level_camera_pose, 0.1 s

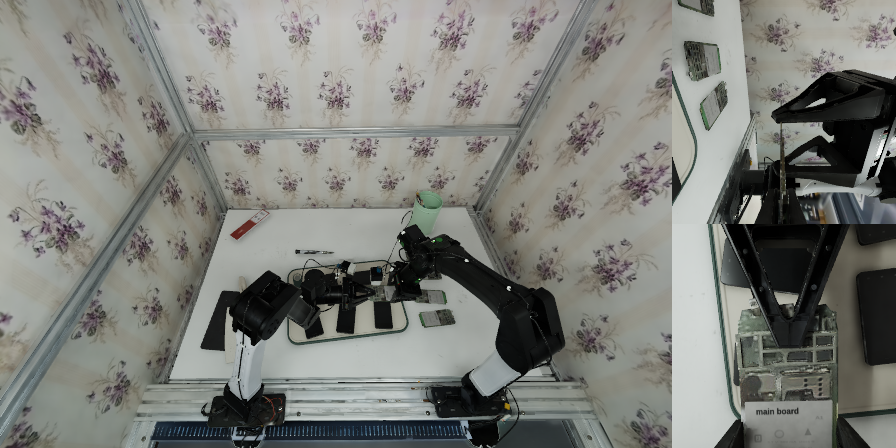R 165 765 401, -39 92 -2, -4 0 100, 50. L 100 770 399, 100 1 2, 1 -100 1, 3. Camera 899, -1 75 67, 100 1 0
R541691350461592498496500600050 L525692350600501502501400501003

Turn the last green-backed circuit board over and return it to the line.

R541691350461592498496500600045 L525692350600501502501400501002
